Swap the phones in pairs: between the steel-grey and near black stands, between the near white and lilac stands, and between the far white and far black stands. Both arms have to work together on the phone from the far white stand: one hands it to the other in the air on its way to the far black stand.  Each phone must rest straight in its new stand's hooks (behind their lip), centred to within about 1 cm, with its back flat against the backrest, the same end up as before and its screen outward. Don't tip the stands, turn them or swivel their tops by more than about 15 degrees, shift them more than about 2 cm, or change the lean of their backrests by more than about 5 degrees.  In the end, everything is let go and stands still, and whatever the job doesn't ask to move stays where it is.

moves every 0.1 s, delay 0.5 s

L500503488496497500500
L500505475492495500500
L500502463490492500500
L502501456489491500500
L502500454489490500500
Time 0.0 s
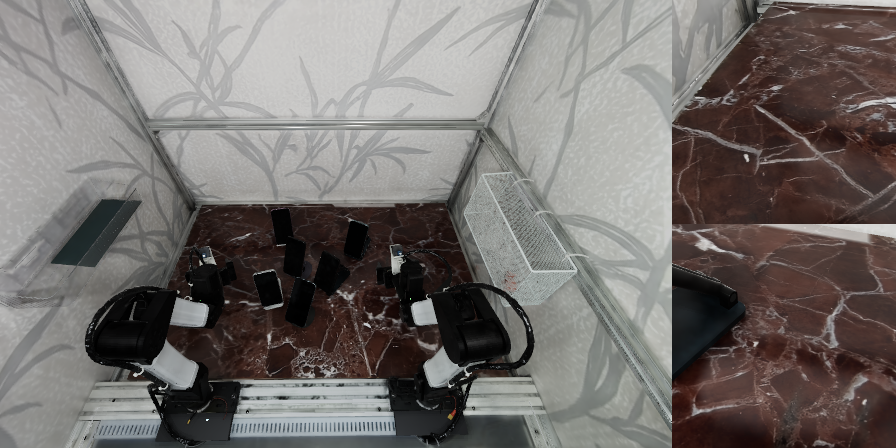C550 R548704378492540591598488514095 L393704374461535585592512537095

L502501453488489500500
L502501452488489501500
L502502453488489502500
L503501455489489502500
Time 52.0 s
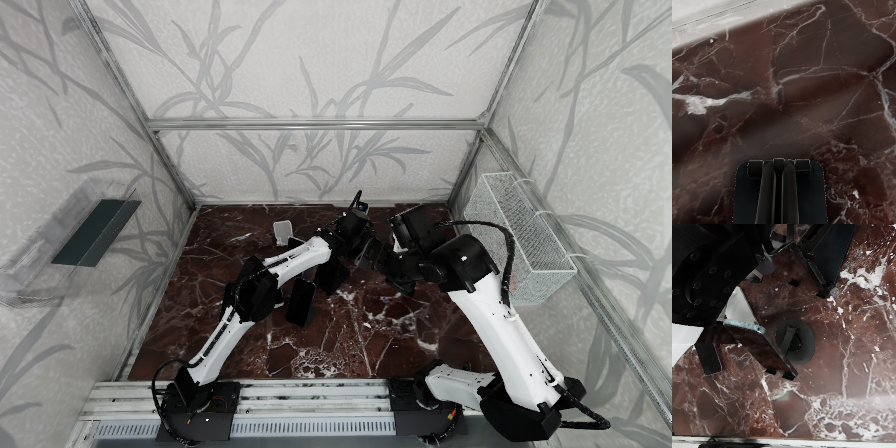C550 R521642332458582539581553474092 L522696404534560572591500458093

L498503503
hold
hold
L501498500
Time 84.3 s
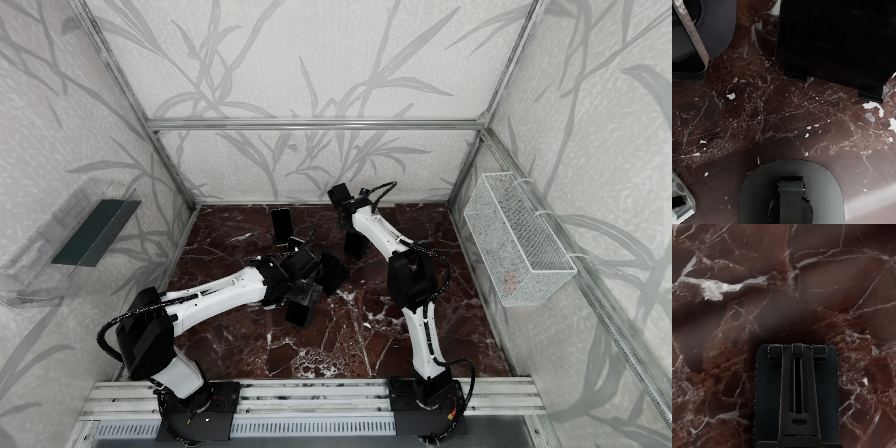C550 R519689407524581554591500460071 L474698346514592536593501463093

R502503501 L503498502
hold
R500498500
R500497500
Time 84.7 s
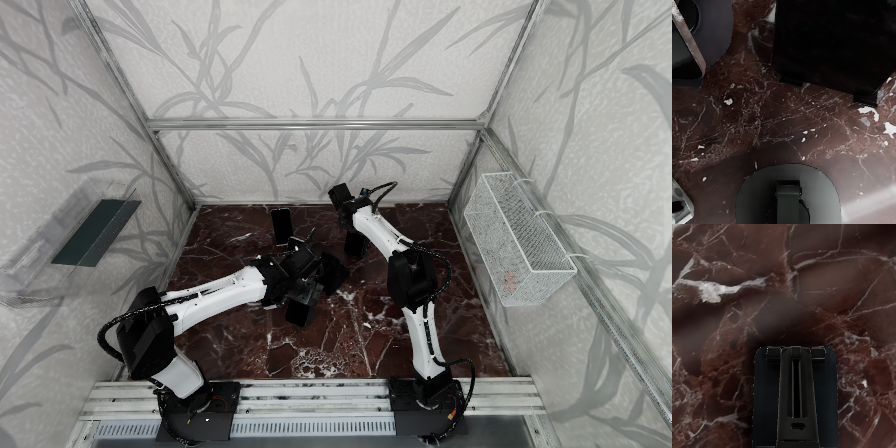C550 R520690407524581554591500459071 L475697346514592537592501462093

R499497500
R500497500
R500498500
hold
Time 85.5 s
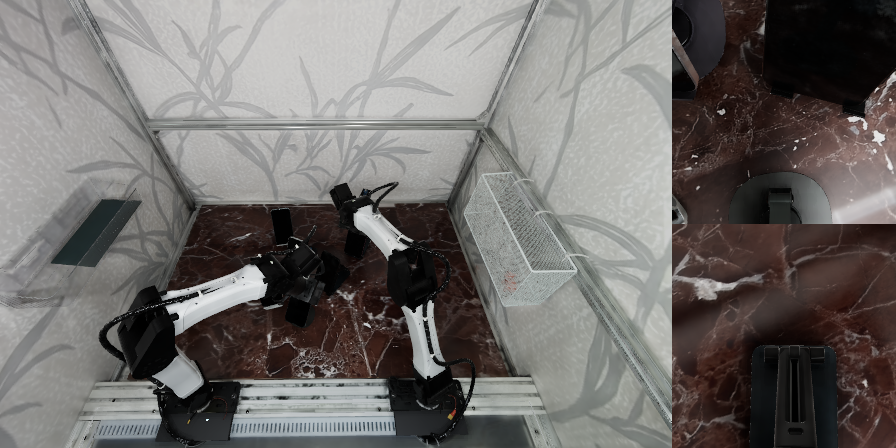C550 R520691407523582552591500459071 L476696347517591537592499461093

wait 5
R500499500501501500523 L500500500500500500462
R500498500501501500523 L499500500500500500462
R501498500501501500517 L500501500500500500480
R502499500 L499501500500500500486
R502499500 L500500500500500500486
L500500500500500500486
R497499490 L501494503501500500490
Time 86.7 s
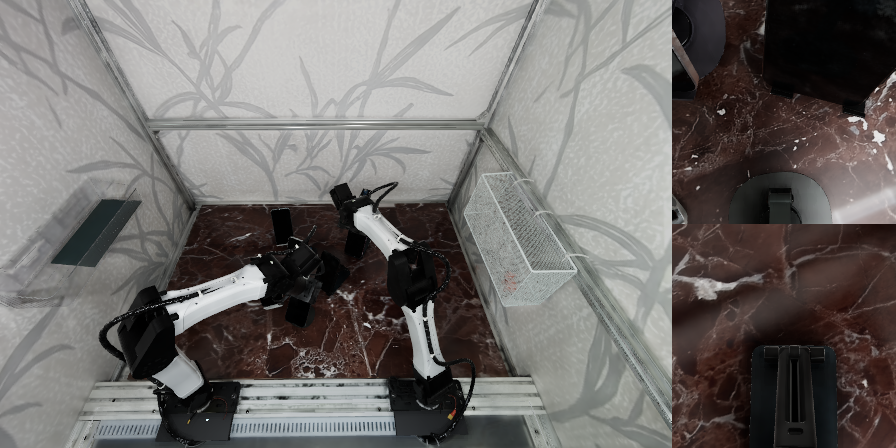C550 R520691407523582552591500459076 L476696347517591537592499461076

R492498481 L503487506503501499490
R494498482 L504481509503501499490
R493493488 L504476512504501500490
R497491495 L504472514504501500490
R501493497 L503471513503501500490
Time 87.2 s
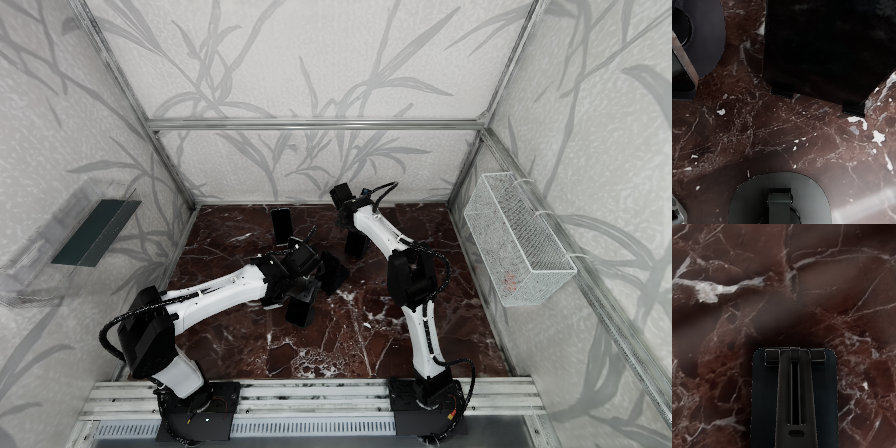C550 R520691408524582553591500459092 L476696347517591537592499461071

R499493486500501501500 L501466512503502500490
R496492474499502502500 L499461510503503500490
R495485463499503503500 L488451507504505498490
R495479457499503503500 L478444503505507497490
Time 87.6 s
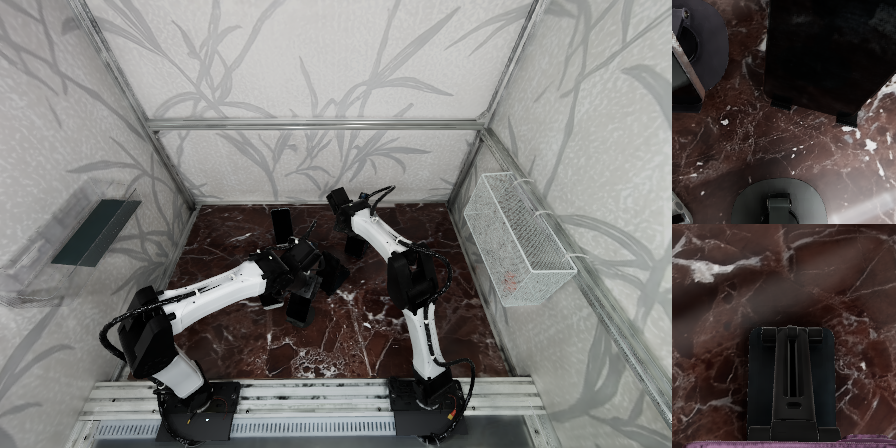C550 R519692404524582552591499459092 L477691349518591538592498461071

R494474449500505503500 L464440501507509496490
R493471444502507502500 L457432499509512494490
R486470439504509500500 L454431502512514492490
R481471436505510499500 L455437505512517492490
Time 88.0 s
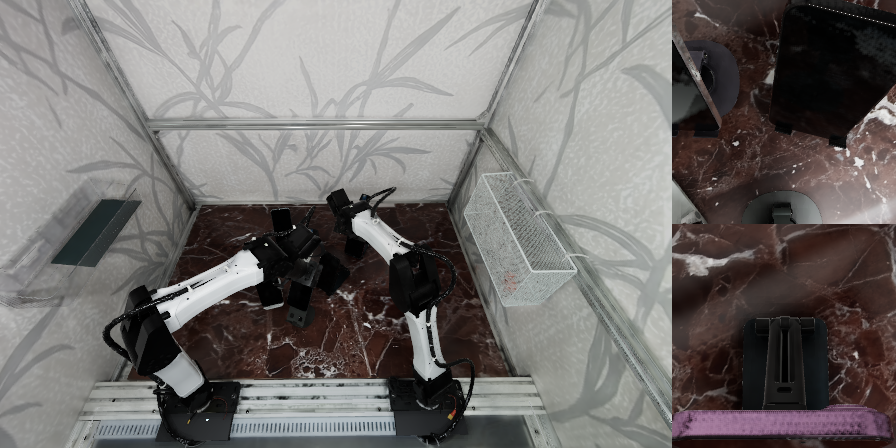C550 R519691402525582551591499458092 L478682353519589541592498461071

R476484437506511497500 L456450510513518493490
R475498439506513495500 L459460514514519493490
R473517447505514492500 L466470513514518494490
R473531455503514489500 L474474512515517494490
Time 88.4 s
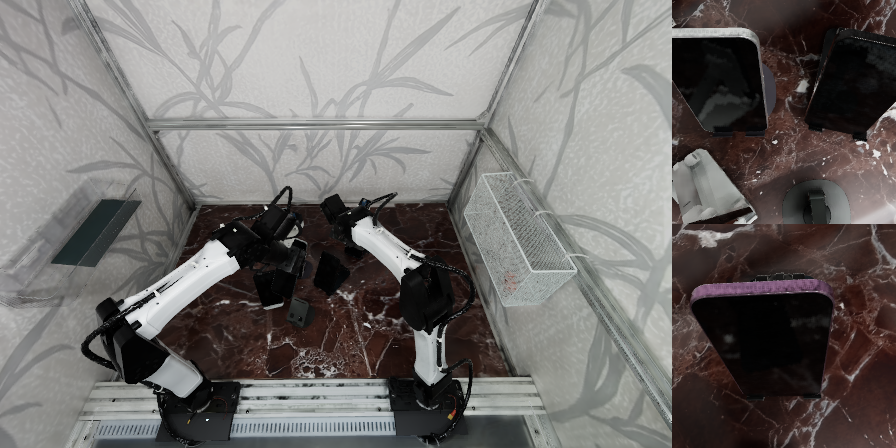C550 R516682388522582553589505456092 L468668356523587543590497457071

R475541468501513487500 L485478508514516495490
R478543475500512486500 L492480507513514495490
R484535482500509488500 L496485505511510496490
R487527486500506490500 L497488504509507497490
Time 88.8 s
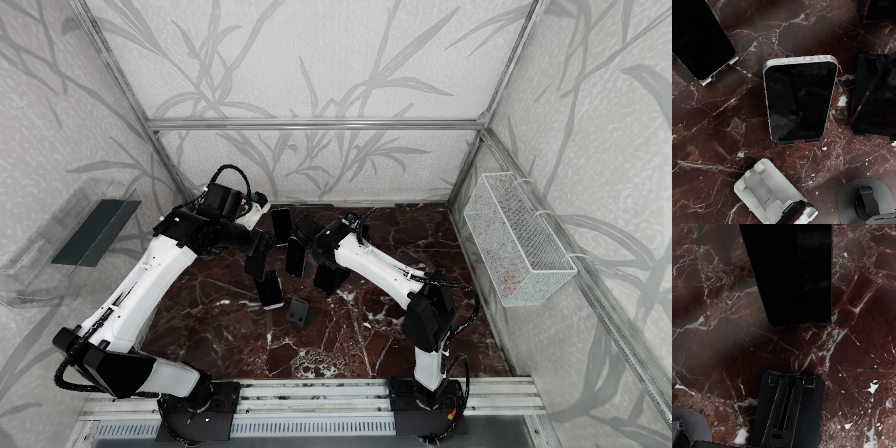C550 R502673367524577560587511451092 L447653362532581550586496450071

R497516491499503492500 L501488502508505497490
R504510494499502492500 L504486502507505497490
R509506496498501492500 L506486501507505497490
R509506497498501492500 L506486501507504497490
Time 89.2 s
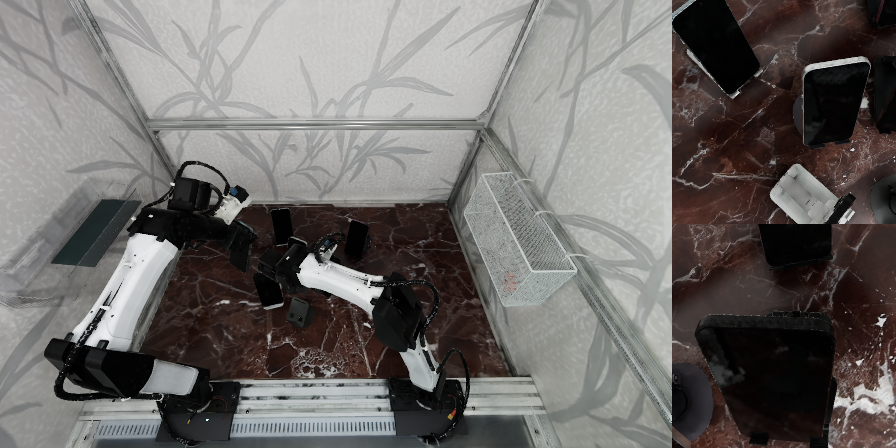C550 R489685356534574559583507444092 L437650366538577552582497443071

R509506497498500492500 L506486501507503497490
R509506497498500491500 L506486501507503497490
R507506497498500492500 L505487501506503497490
R505506498498500494500 L504490501505502498490
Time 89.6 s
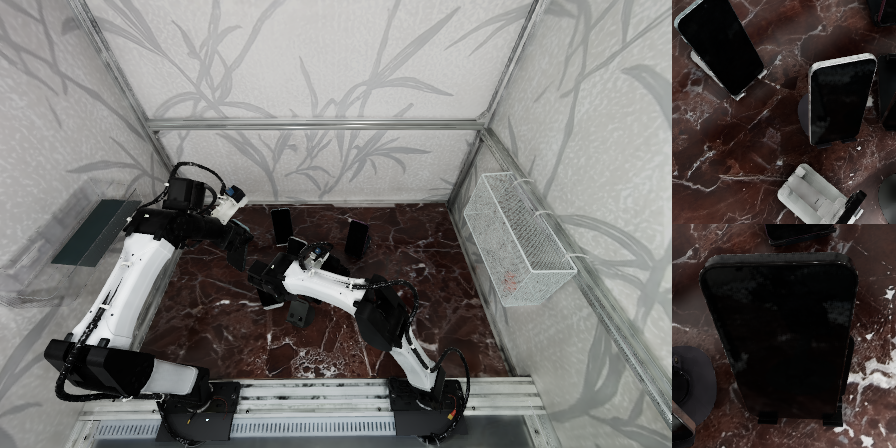C550 R484688354536573559581507441092 L435651366539576551581498441071

R503503498499500497500 L503495501503501499490
R501500499 L501499502
R500499499
L500502500
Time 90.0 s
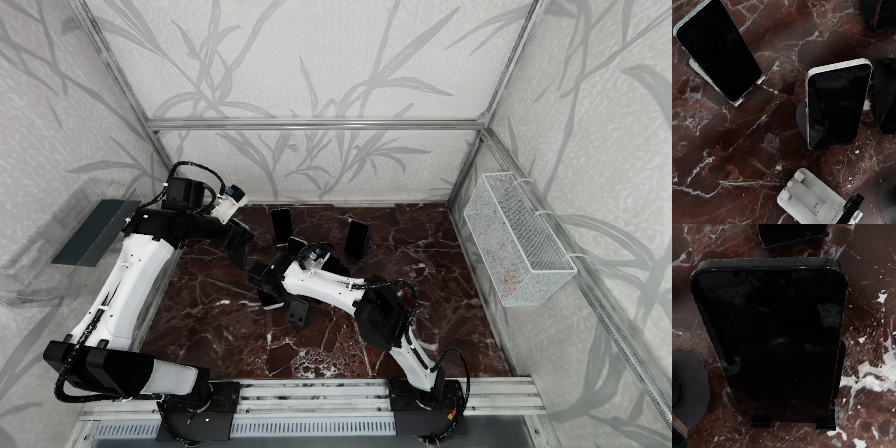C550 R486689354539572558581504441092 L436649366541574553580498440071

hold
hold
hold
hold
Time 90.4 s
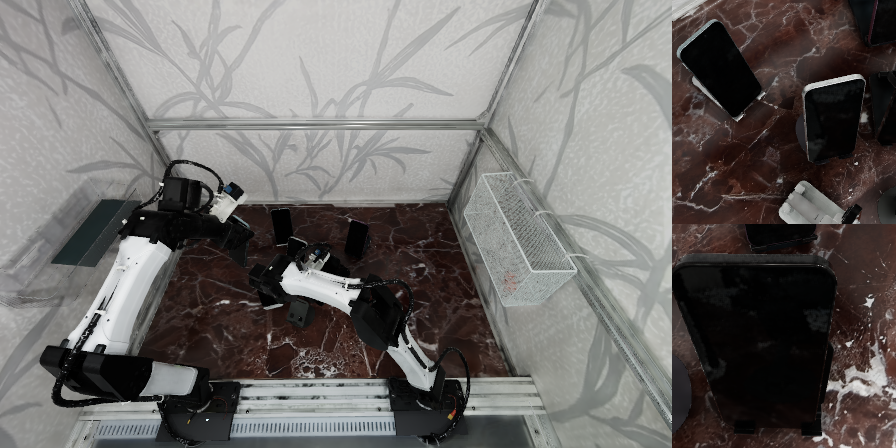C550 R487690353542571557581500441092 L437647367543572555579500439071

R503504510497500503500
R505508519493500505500
R507512531493500506500
R509515539492500507500
R507514535494500506500
R503513528495498504500
R502512520496498503500
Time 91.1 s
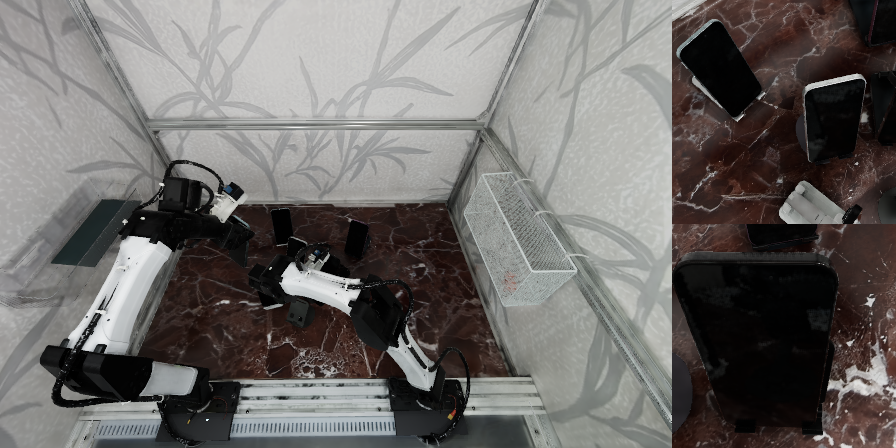C550 R486690354541571557581500441092 L437647367543572555579500439071

R501511516497497503500
R501509512497498503500
R502510509497498503500
R504508507496500502500
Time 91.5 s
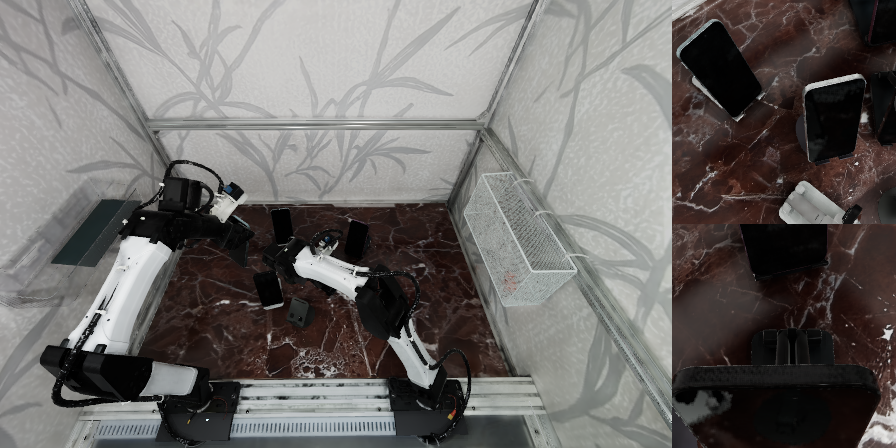C550 R492692366541574553578501438092 L437647367543572555579500439071

R503508504496500502500
R500506502497500502500
R498506501497499503500
R498506501497499503500
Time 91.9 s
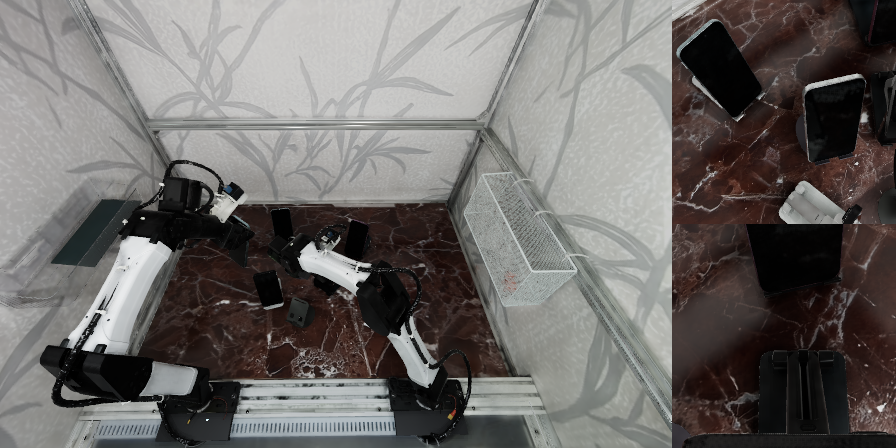C550 R493693370540574554579501439092 L437647367543572555579500439071

R498506501497499503500
R498506501497499503500
R499505500497500502500
R499504500
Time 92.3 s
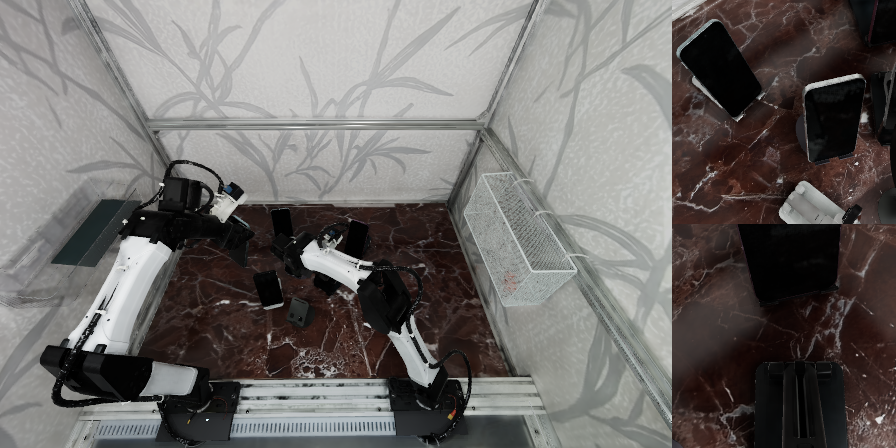C550 R495694372541574553579500439092 L437647367543572555579500439071

R499503499
hold
hold
hold
hold
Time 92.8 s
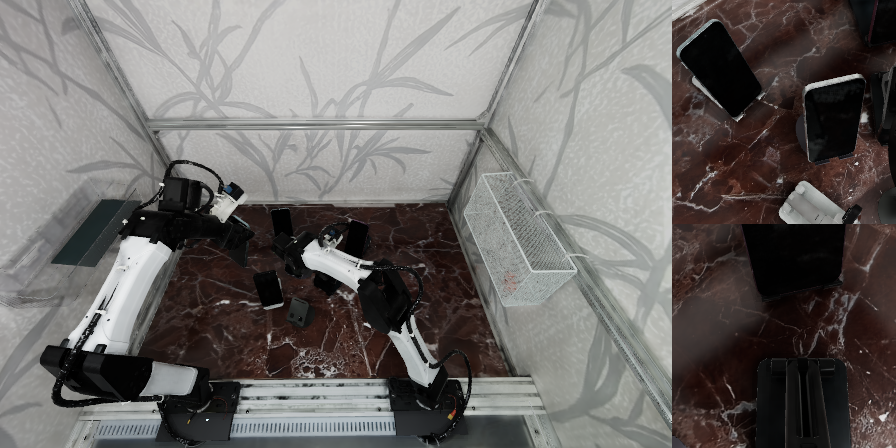C550 R495695372539576552579500439092 L437647367543572555579500439071

R500500501500500500463
R500500501500500500463
R500500501500500500480
R500500501500500500485
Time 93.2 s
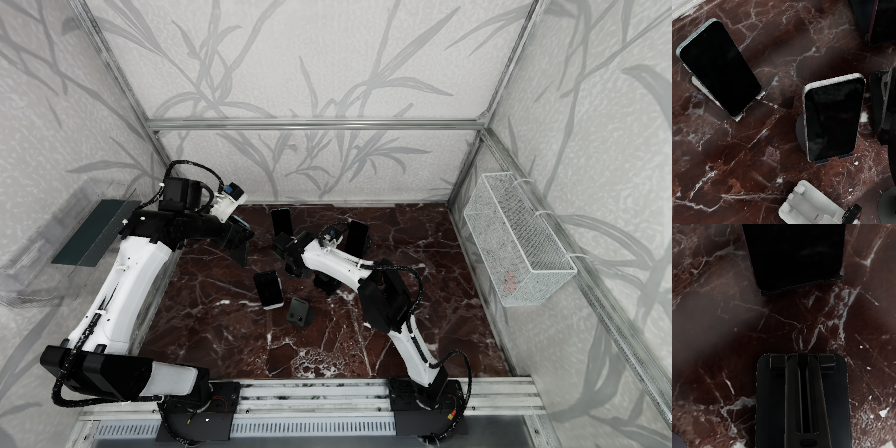C550 R495695372539577551579500439092 L437647367543572555579500439071

R500500501500500500485
R500500501500500500485
R502491502503500498490
R503482504506500497490
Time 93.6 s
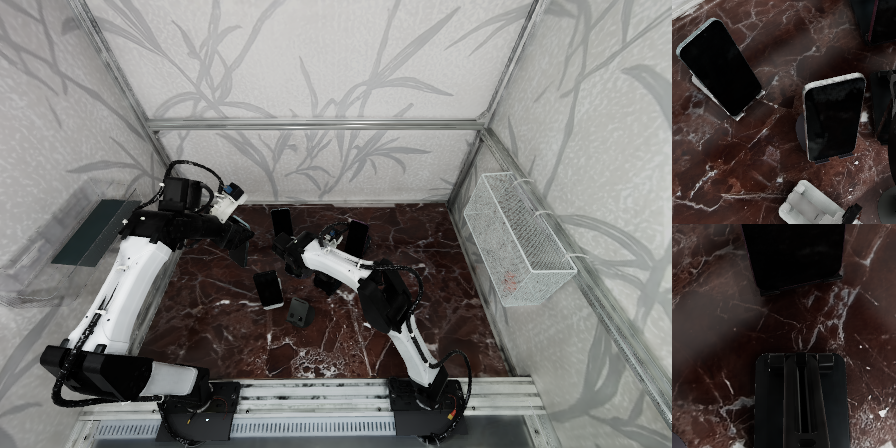C550 R495695372539577551579500439071 L437647367543572555579500439071

R505476503508501495490
R506470502510501493490
R506462500513501490490
R506458498515501489490
R504451492515498488490 L494502497
R504447488515496487490 L488504495499500500490
R509441475512489492490 L489509486499497500490
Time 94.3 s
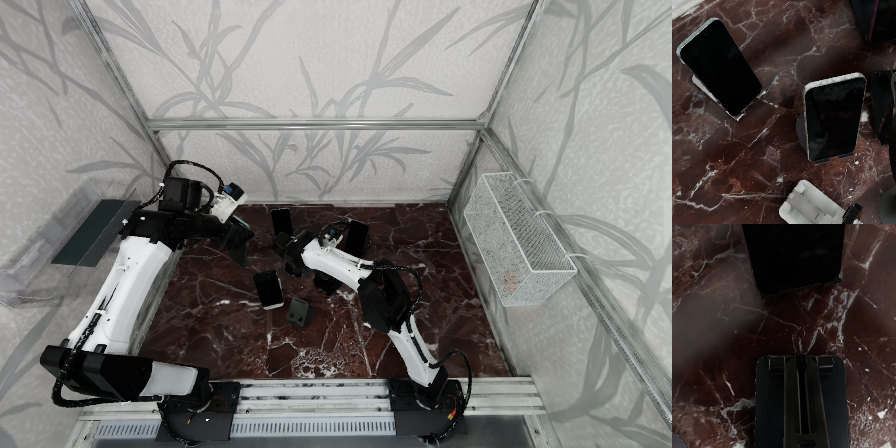C550 R495694372539577551579500439071 L437647367543572555579500439071

R515434464509484497490 L494510478500494500490
R524431453503478502490 L518515466502494498490
R526429451499475507490 L536516464505493498490
R529443450493474508490 L554523471507496496490
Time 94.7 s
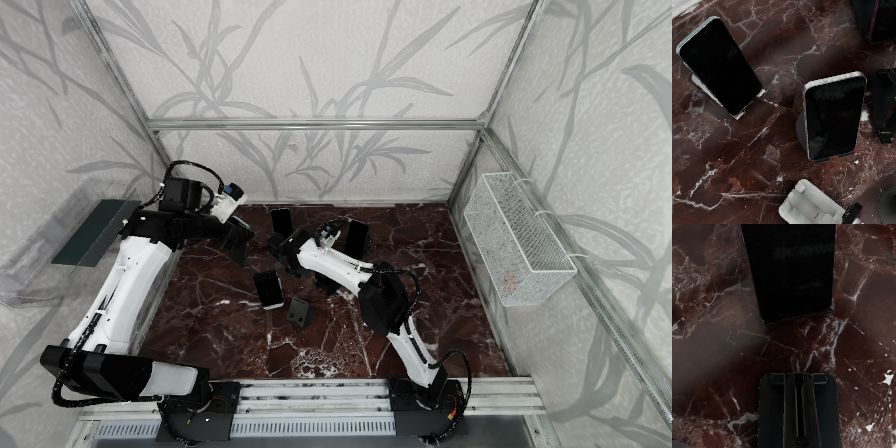C550 R494686371544569558580499440071 L436648366542572555579499439071

R529460449487473506490 L560527483508496494490
R524474454487475504490 L555531500509496494490
R520480458487478504490 L551531510509496495490
R514483469492484504490 L538522513508497496490
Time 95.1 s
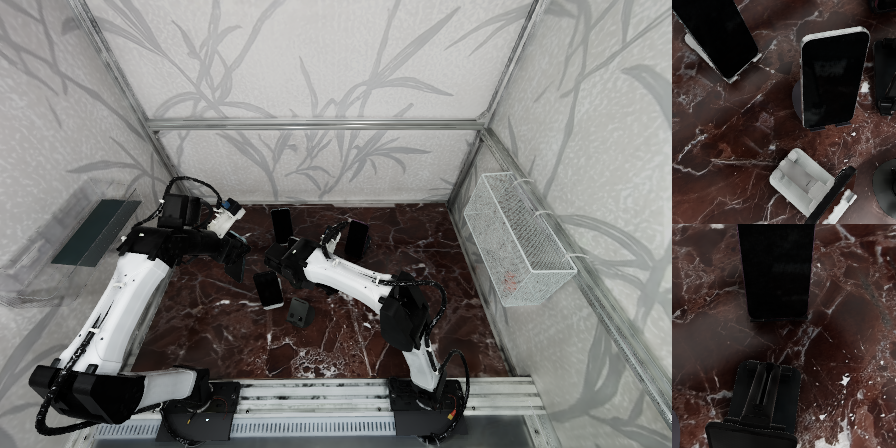C550 R498673358537566565588496454071 L436656357539575553582498442071

R511484478496488505490 L530517513506498497490
R506488486499493504490 L518505512505498497490
R503492491500495503490 L510498511505498497490
R502494495501497503490 L506494510505498497490
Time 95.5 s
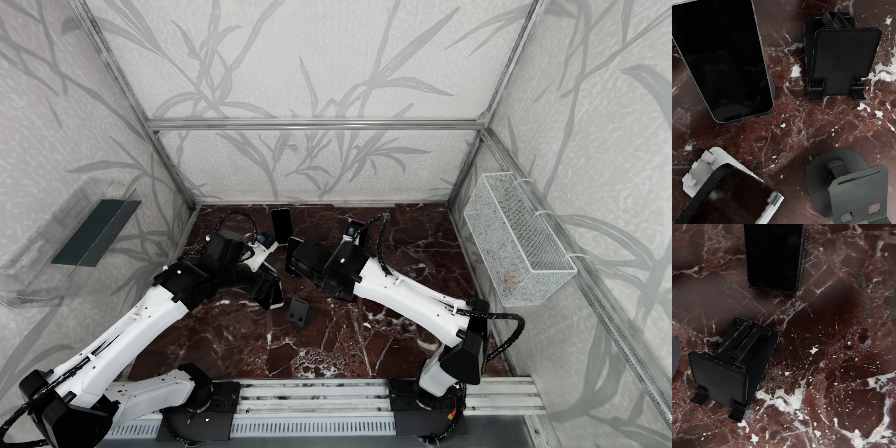C550 R508659344517575564597499476071 L456670344543575550577498436071

R501493496502498503490 L504494508504498497490
R501493496502499504490 L503496507503498498490
R501492497503499504490 L503496506503498498490
R501493497502499504490 L503496505
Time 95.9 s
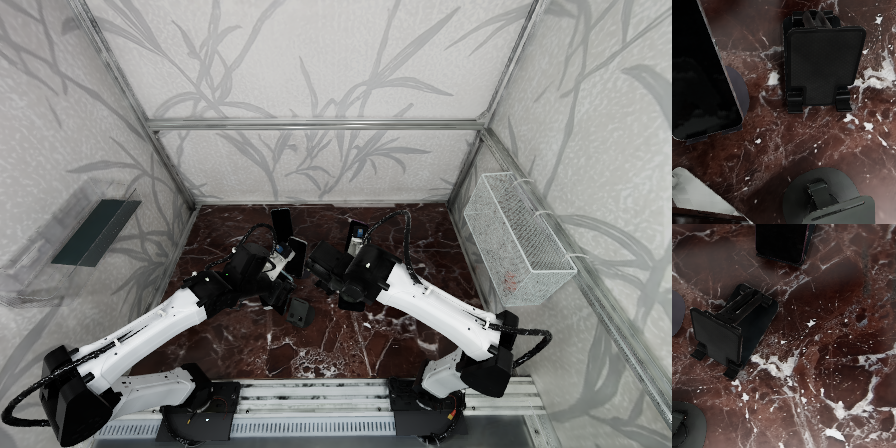C550 R511656338508579560599501486071 L464678345543574551577499436071

R500494499502500503490 L502498504
R498497500 L501500502
R497499501
R498500502
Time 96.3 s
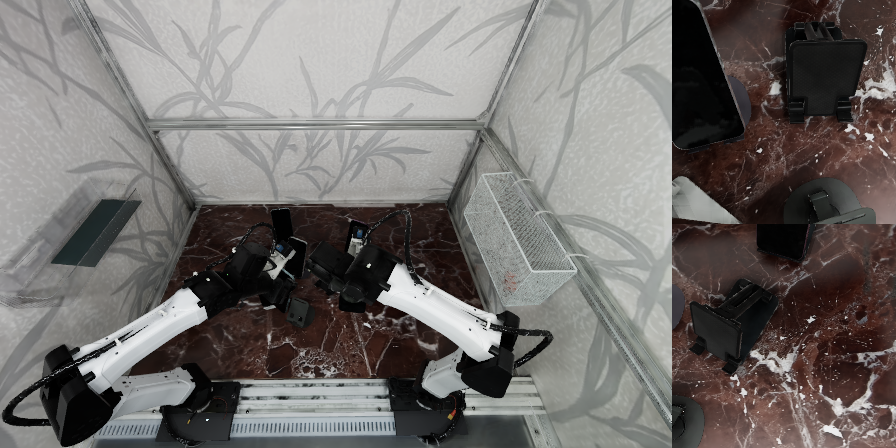C550 R511656338507580560599500487071 L465677346544573553578499437071

R499500502
hold
hold
hold
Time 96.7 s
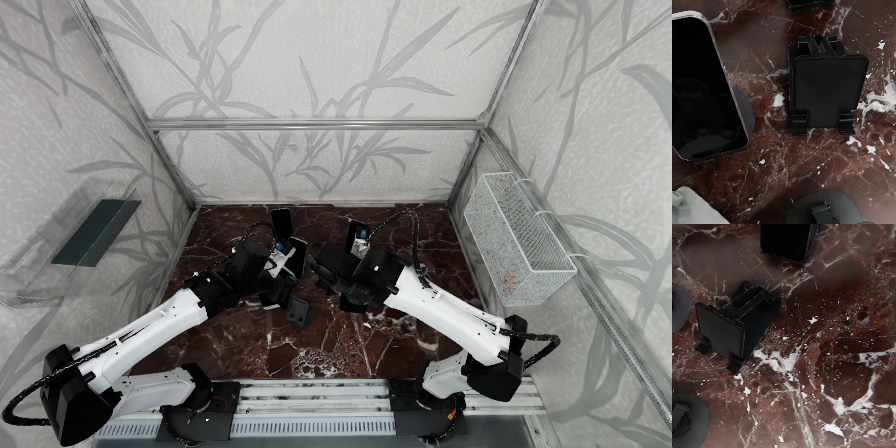C550 R512654337505579561599503488071 L465676347544571555578500438071

hold
L504494501497499502490
L508487503495497503490
L522470512495497502490
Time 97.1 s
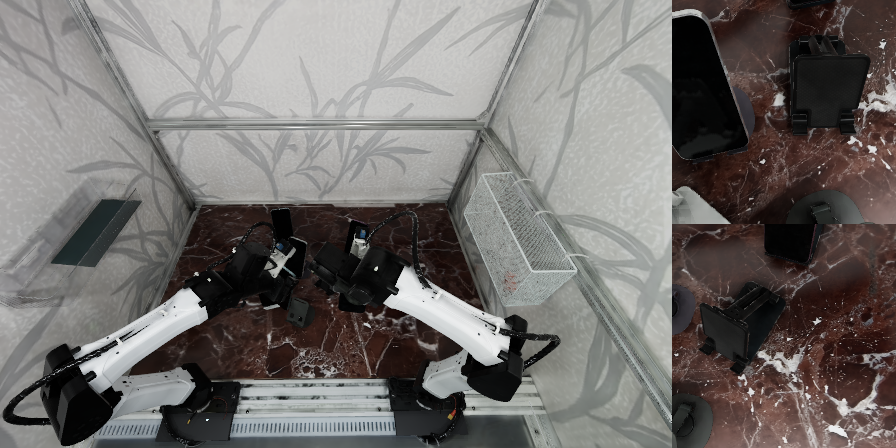C550 R511654337504579561599504488071 L465676347544571555578500438071

L533454519498497500490
L546460536503498496490
L554475547507498494490
L551511548506498496490
L550531546506498497490
L540536533506499497490
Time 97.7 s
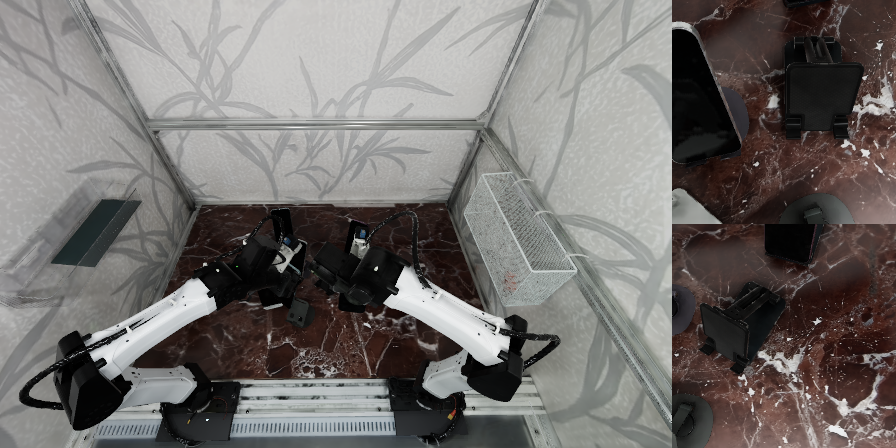C550 R511654337504579561599504488071 L471673350542574553579499439071

L534531526506499496490
L522522517506500495490
L514520511504500496490
L506517506502500498490
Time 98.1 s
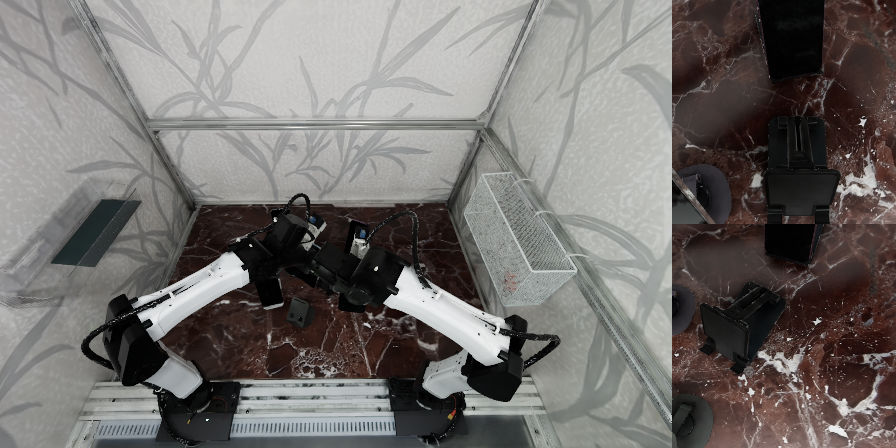C550 R511654337504579561599504488071 L487671363543571555579499439071

L504515503500500499490
L503511502
L502510502500500500490
L502508502
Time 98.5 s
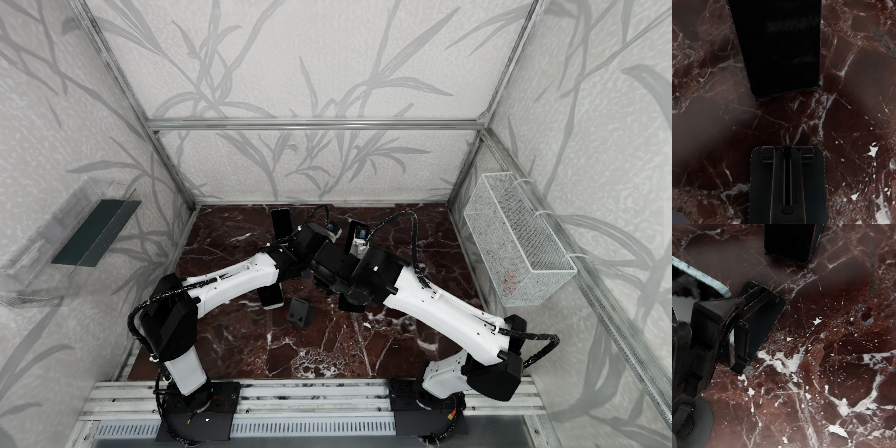C550 R511654337505579561599503488071 L496686370543571556579500439071

L503507502499500501490
L502506502
L501505502
L501501502
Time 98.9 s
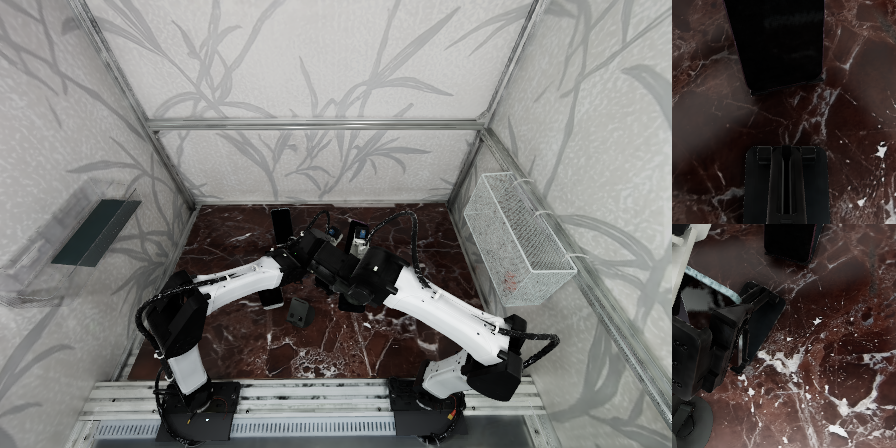C550 R511654337505579561599503488071 L497692370543571556579500439071

L502499502
L502499502
L502499502
L502498502
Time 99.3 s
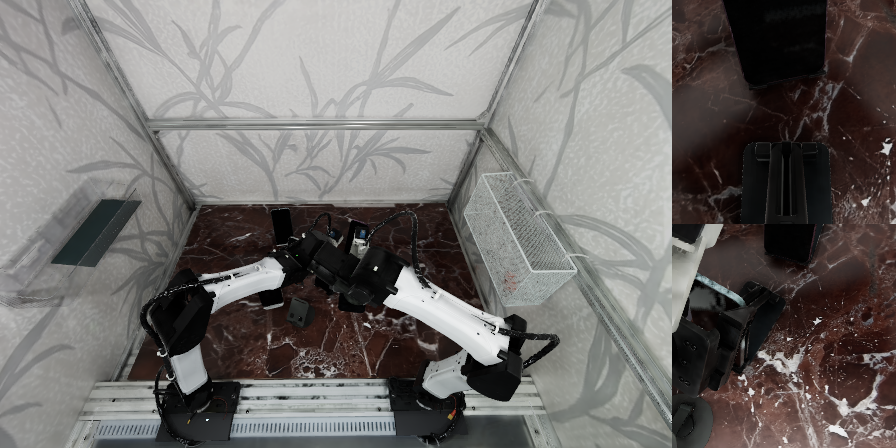C550 R511654337505579561599503488071 L497695371542572555579500439071

L502499502
L501498502
L501498502
L501498502
L501498502
L501498502
L502498501
L502498501
L501498501
L500498501
L500498500
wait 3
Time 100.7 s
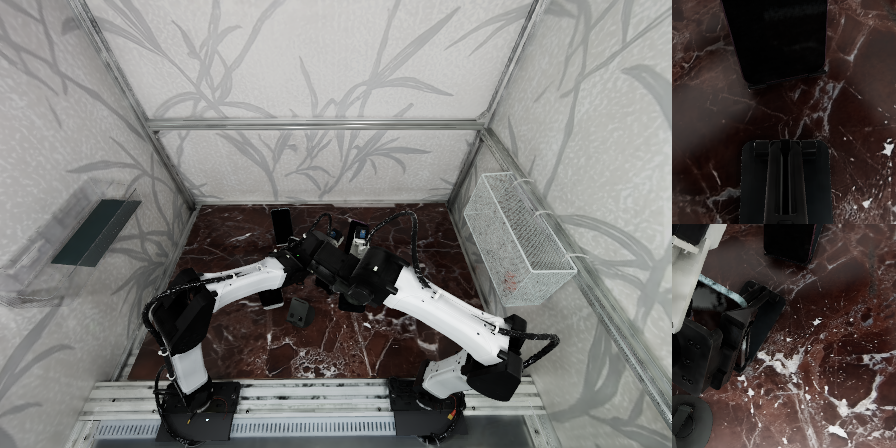C550 R511654337505579561599503488071 L497695371542572555579500439071

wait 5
L500499500500500500524
L500498500500500500524
L500499500500500500518
L498504498
L496506497498500502500
L496506496498500502500
L489503488497500503500
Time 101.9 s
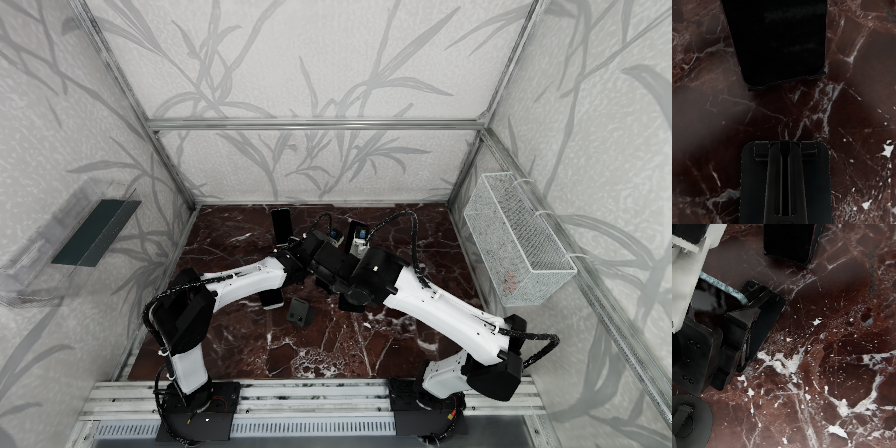C550 R511654337505579561599503488071 L498694371543571555579500439084

L482501480497499503500
R499504495500503500490 L474496468496503504500
R498508489500506499490 L471488459496507504500
R489515481499507500490 L463476455497515503500
R482521475498507500490 L455472451497522502500
R471527475497508501490 L446474460498529501500
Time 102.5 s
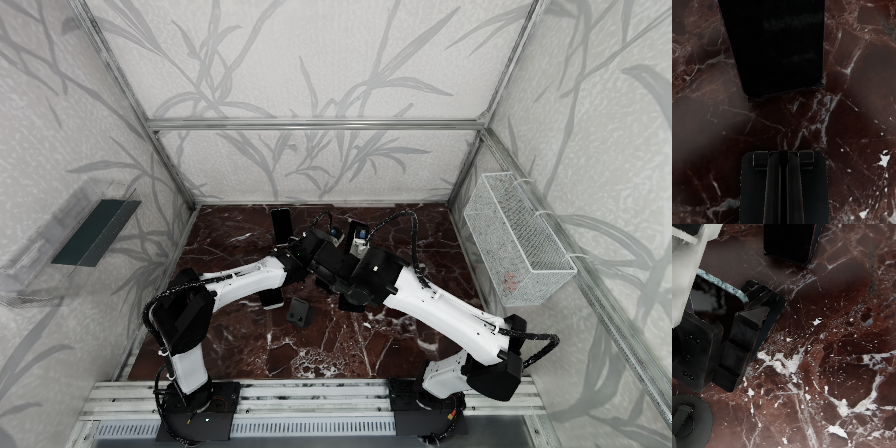C550 R511654337505579561599503488071 L498693372544570556579500439094

R465531478497508501490 L440478472498531500500
R462532483497508501490 L443488482498532500500
R462529486497508501490 L450498482497533501500
R462523490498507503490 L458503481496532500500
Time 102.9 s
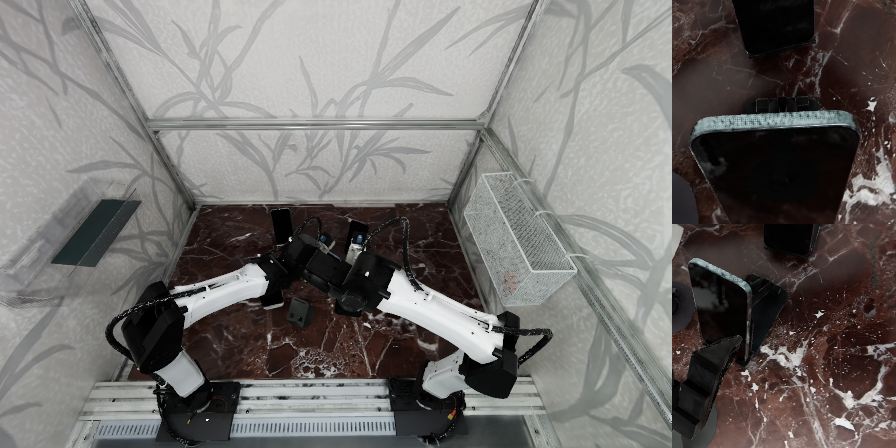C550 R508656334506579561599504485071 L489688361546572552575500434094

R462521492498506504490 L463499482497531498500
R466522492498505504490 L468492485498529496500
R469523492497504503490 L471493488498528496500
R472522492497503502490 L474497487497526496500
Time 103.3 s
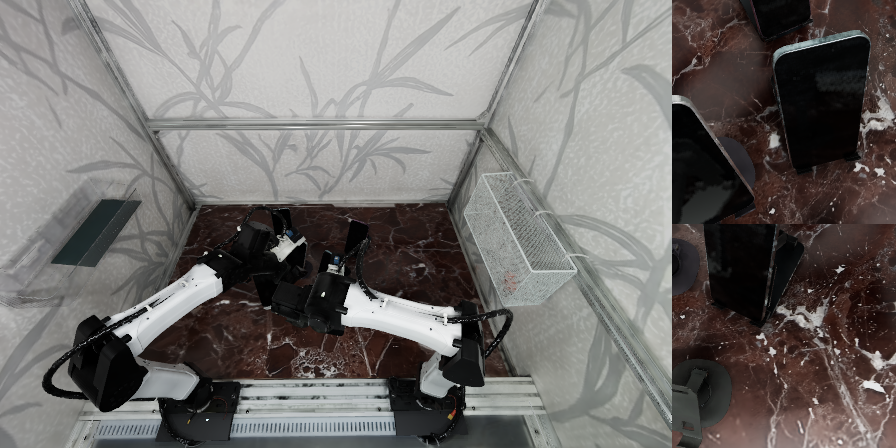C550 R496668327512581558598500480071 L468677358556570544560501420094

R473521492496503502490 L475498487496524496500
R477519492496503502490 L479498486495521495500
R480518492496502501490 L482497487495518495500
R484515492496501500490 L486497486495515494500
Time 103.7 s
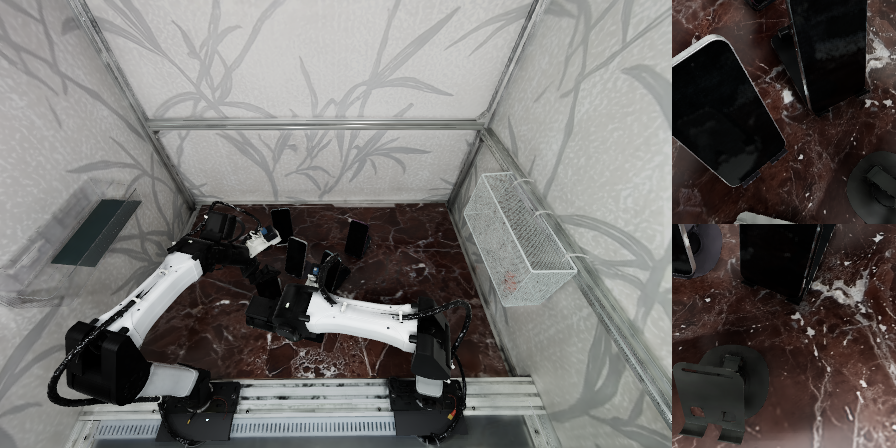C550 R484677325513581557597501475071 L452675359563571531542502409094

R486513492496501500490 L488497487494514494500
R489511492496501500490 L491498487494512494500
R490510492496501500490 L492498489494510494500
R493509492496500499490 L494499489494508494500
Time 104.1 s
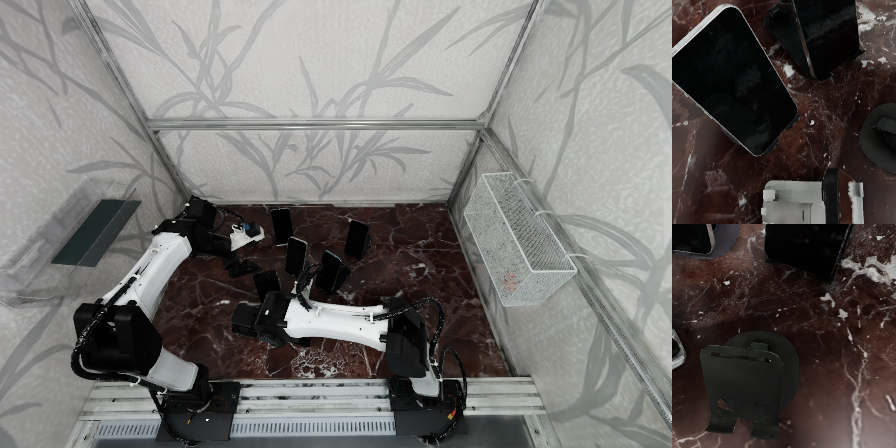C550 R476684325514581557596502473071 L441673362567571521526504404094

R494508492496500499490 L495499493494505494500
R497506492496500499490 L499499492494504494500
R499503492496500499490 L503499490493503493500
R500501492496500499490 L505499489493502493500
